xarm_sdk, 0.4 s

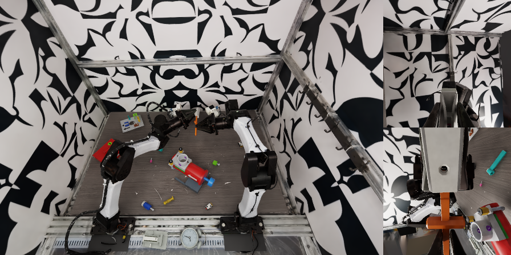R 379 -107 284, 5 96 -27, 5 -27 -96, 7. L 475 -92 285, 44 -87 23, -6 23 97, 19. Camera -133 -87 921, 62 1 -78, 0 -100 -2
right.set_servo_cartesian([379.5, -107.2, 283.8, -105.7, -3.4, -1.7])
right.set_gripper_position(67)
left.set_servo_cartesian([474.7, -91.7, 285.4, 76.6, 2.9, 26.0])
left.set_gripper_position(178)

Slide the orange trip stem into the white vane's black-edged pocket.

right.set_servo_cartesian([379.5, -105.8, 282.4, -106.1, -3.3, -2.0])
right.set_gripper_position(0)
left.set_servo_cartesian([480.4, -88.8, 285.6, 76.4, 3.8, 28.5])
left.set_gripper_position(0)
